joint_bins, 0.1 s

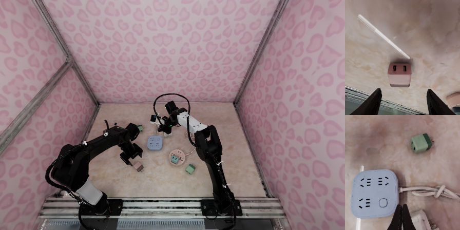R joints 29 131 111 -45 -33 -50, 423 30 88, 4 64 -77, 100 -7 -1, 0. L joints -24 95 63 -62 14 -71, 228 159 64, -17 -19 -97, 74 -67 0, 64. Camera -114 -64 891, 64 1 -77, 0 -100 -1

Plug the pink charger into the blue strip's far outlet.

128 128 128 128 128 128 0 128 128 128 128 128 128 176
